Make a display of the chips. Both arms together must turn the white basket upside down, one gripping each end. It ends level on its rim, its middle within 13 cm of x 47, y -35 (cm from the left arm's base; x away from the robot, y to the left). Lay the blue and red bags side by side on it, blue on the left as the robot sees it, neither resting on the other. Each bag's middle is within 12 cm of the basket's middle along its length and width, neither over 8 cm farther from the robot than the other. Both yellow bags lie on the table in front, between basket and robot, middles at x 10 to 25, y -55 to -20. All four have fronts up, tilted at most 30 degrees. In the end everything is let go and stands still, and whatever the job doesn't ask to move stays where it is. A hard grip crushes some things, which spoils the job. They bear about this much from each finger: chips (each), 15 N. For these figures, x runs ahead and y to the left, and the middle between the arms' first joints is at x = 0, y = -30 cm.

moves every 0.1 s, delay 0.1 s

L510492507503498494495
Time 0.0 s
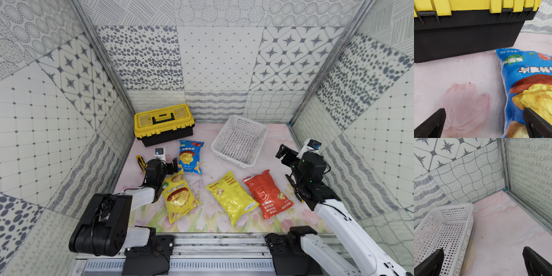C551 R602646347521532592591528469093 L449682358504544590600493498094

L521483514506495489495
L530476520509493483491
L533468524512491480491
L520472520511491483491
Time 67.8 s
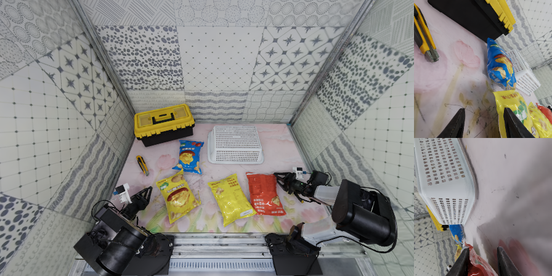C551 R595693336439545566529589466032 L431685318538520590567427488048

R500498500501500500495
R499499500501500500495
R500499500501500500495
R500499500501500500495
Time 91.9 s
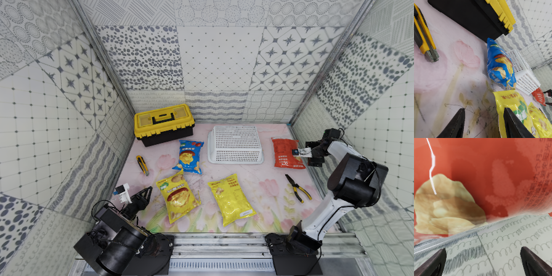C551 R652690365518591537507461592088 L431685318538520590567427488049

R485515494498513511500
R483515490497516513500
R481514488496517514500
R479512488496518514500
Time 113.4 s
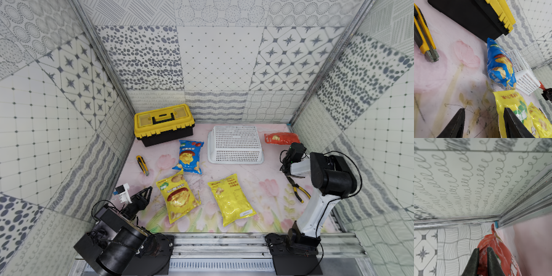C551 R644678378570515570491599487009 L431685318538520590567427488049

R500529497497500503500
R500531497496499503500
R500527497496499502500
R499525497496499502507
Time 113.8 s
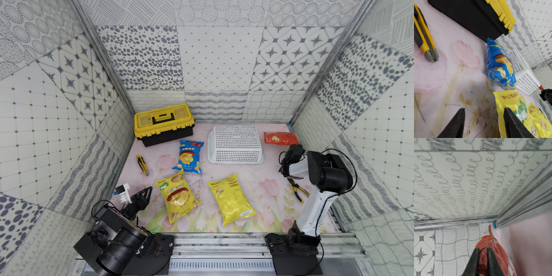C551 R644682378570515569490599488009 L431685318538520590567427488049

R499525497495499502500
R498525497495499502500
R498526497495499502500
R498527497495499503500
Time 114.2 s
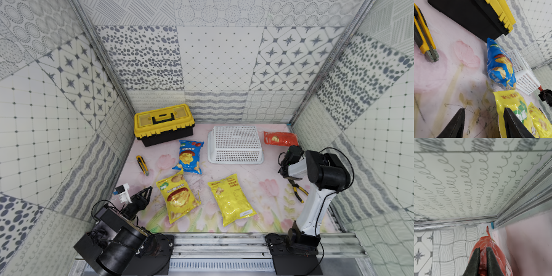C551 R644684378570515569490599489007 L431685318538520590567427488049

R498524497495499502500
R498520497495499502500
R498518498495499502500
R498518497495499502532
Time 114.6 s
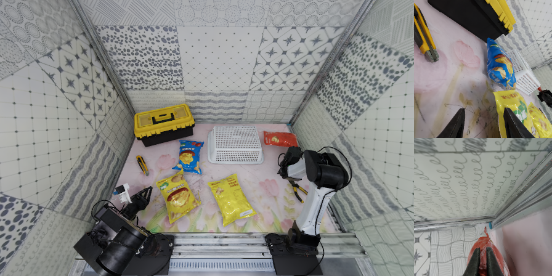C551 R644686378570515569490599489007 L431685318538520590567427488049

R498518497495499502532
R498518497495499502518
R498516498495499502500
R498512498496499501500
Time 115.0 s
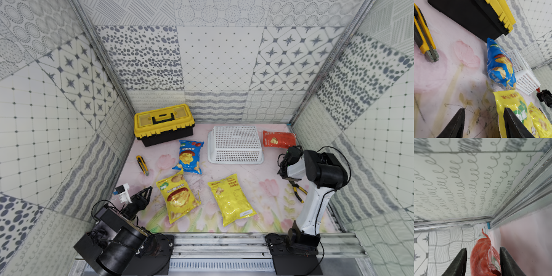C551 R644688378570517569489599487038 L431685318538520590567427488049

R499508498497499501500
R499506499
R500504499
hold
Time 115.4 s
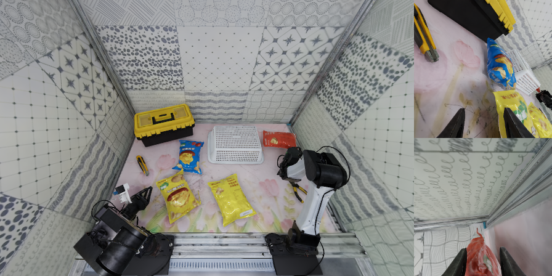C551 R644690377569519569488598485039 L431685318538520590567427488049

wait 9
R498498501
R497497502501500499500
R496497502
R496496503
R498496502501501499495
R498496502501501499495
R498496502501501499495
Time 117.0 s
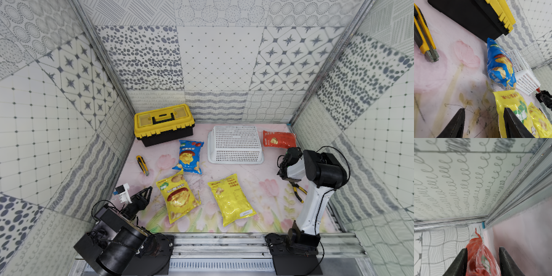C551 R644691377569520569488598484036 L431685318538520590567427488049

R498496502501501499495
R498496502501501499495
R498496502501501499495
R499496502501501499495
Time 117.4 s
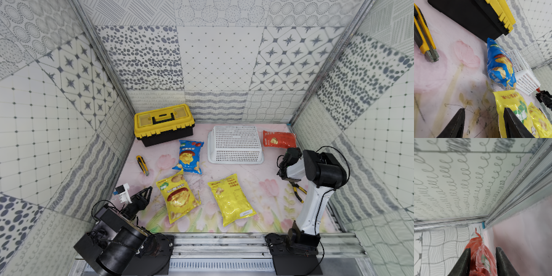C551 R643691377570520569488598484029 L431685318538520590567427488049

R500496502501500499495
R501496502501500499495
R501497502501500500495
R501498501501500500495
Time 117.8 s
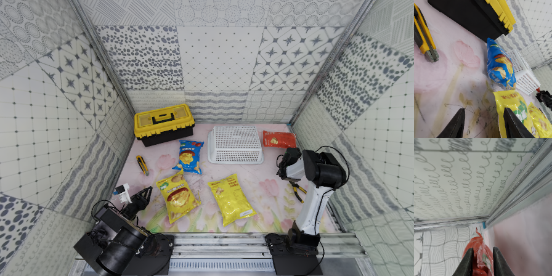C551 R643690377570519569488598485022 L431685318538520590567427488049

R501498501500500500495
R501499500500500500495
R500499500500500500495
R500500500500500500495
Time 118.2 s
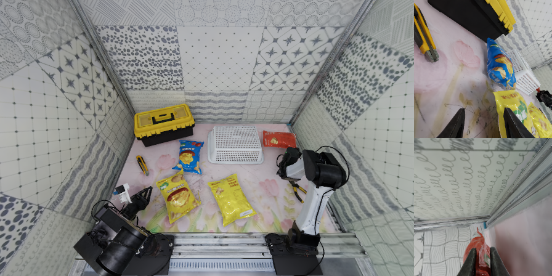C551 R643690378570519569489598485014 L431685318538520590567427488049

R500500500500500500495
R501500500500500500495
R500500500
hold
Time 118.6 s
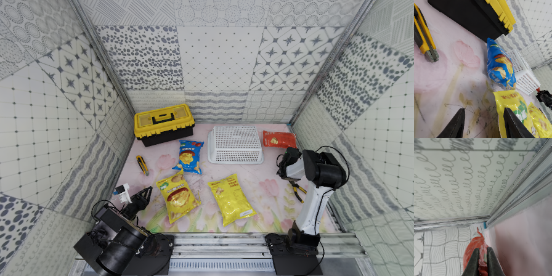C551 R643690378570519569489598485008 L431685318538520590567427488049

hold
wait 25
R500500500500500500514
R500500500500500500514
R500500500500500500509
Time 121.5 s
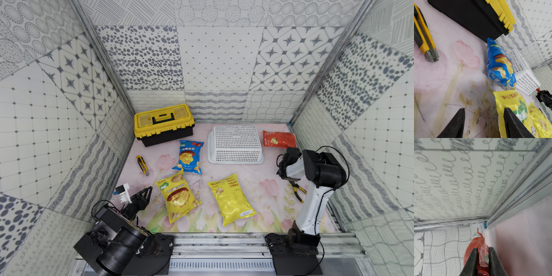C551 R643690378570518569489598485016 L431685318538520590567427488049

hold
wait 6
R500500500500500500495
R500500500500500500495
R500500500500500500495
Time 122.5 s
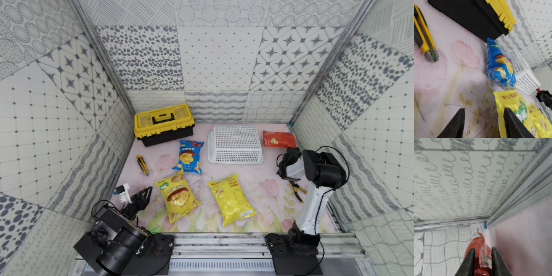C551 R643690378570518569489598485018 L431685318538520590567427488049

R500500500500500500495
R500500500500500500495
R500500500500500500495
R500500500500500500495
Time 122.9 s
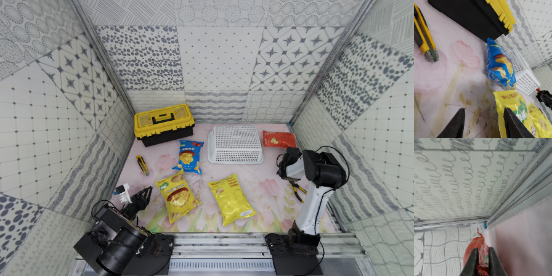C551 R643690378570518569489598485010 L431685318538520590567427488049

hold
hold
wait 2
R500500500500500500507
hold
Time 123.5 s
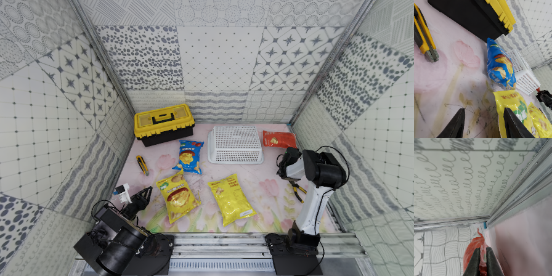C551 R643690378570518569489598485007 L431685318538520590567427488049

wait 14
R500489500
R500478500501500499500
R500464500502499498500
R500451500503499497500
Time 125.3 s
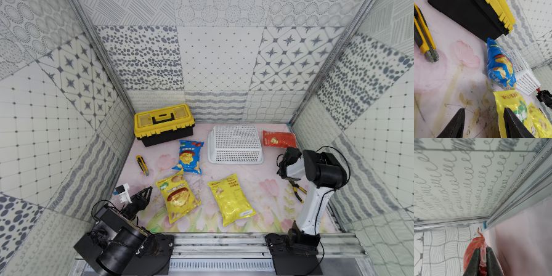C551 R643689378570519569489598484007 L431685318538520590567427488049

R500444500504500497500
R500443499504500497500
R500461499503500498500
R501475500
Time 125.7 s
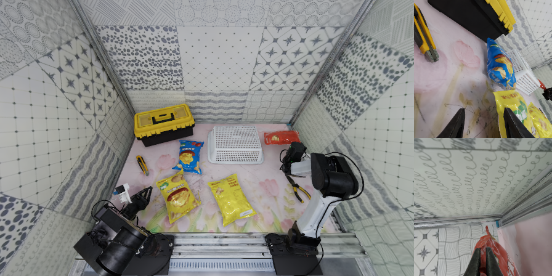C551 R643674378570515570492599487006 L431685318538520590567427488049

R501486500
R501487501
R501485501504500500500
R501484502505501500500
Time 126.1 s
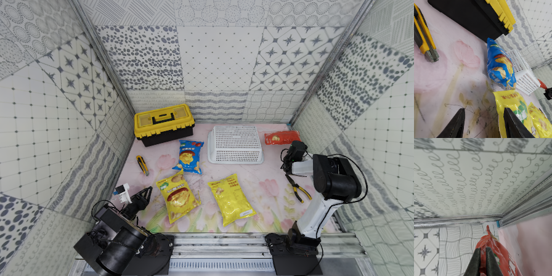C551 R643674378570517569492598484006 L431685318538520590567427488049

R501483502505500500500
R501484502505500500500
R501488501504500500500
R500495501
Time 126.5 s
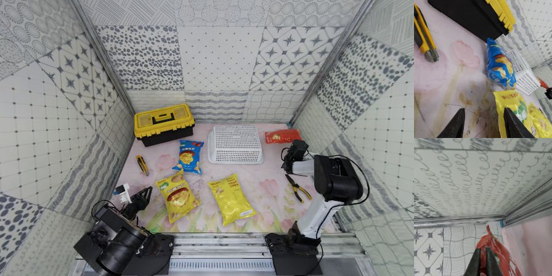C551 R643670378570514570493599487006 L431685318538520590567427488049

hold
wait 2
R499512501
R500523501499500501500
R500535500
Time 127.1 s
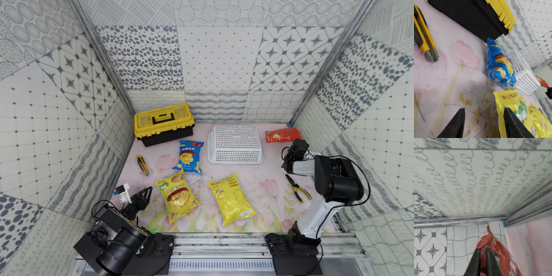C551 R643669378570512570493599490006 L431685318538520590567427488049

R500545499496500502500
R499539498496500502500
R499533497497500502500
R499529496497500502500
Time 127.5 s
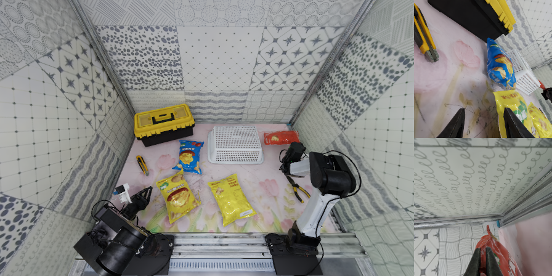C551 R643677379570514570491599489006 L431685318538520590567427488049

R500532495496500502500
R500533495495500502500
R499532495494500501500
R498532495493500501500
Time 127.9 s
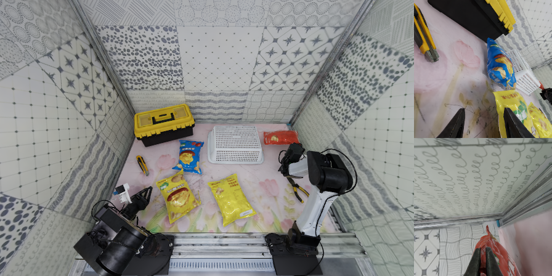C551 R643680379570513570490599491006 L431685318538520590567427488049

R499532494493500501500
R500532494492500501500
R500533494492500501500
R499531494492500501500
